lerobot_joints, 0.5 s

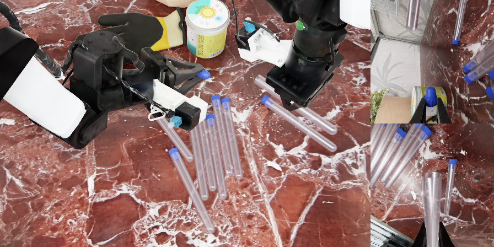R joints 30 97 75 -69 0 -19, 265 -160 121, 0 0 -100, 74 -67 0, 14. L joints -32 114 39 58 29 84, 344 -9 87, 45 -85 -26, -35 11 -93, 14. Camera -121 11 708, 51 -1 -86, 0 -100 0
{"right_j1.pos": 29.5, "right_j2.pos": 97.0, "right_j3.pos": 75.3, "right_j4.pos": -68.5, "right_j5.pos": 0.1, "right_j6.pos": -19.3, "right_grip.pos": 15, "left_j1.pos": -32.0, "left_j2.pos": 113.9, "left_j3.pos": 38.6, "left_j4.pos": 57.6, "left_j5.pos": 28.6, "left_j6.pos": 84.2, "left_grip.pos": 15}

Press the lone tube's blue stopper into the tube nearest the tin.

{"right_j1.pos": 29.5, "right_j2.pos": 97.0, "right_j3.pos": 75.3, "right_j4.pos": -68.5, "right_j5.pos": 0.1, "right_j6.pos": -19.3, "right_grip.pos": 0, "left_j1.pos": -36.7, "left_j2.pos": 123.6, "left_j3.pos": 44.2, "left_j4.pos": 78.0, "left_j5.pos": 29.6, "left_j6.pos": 90.2, "left_grip.pos": 0}
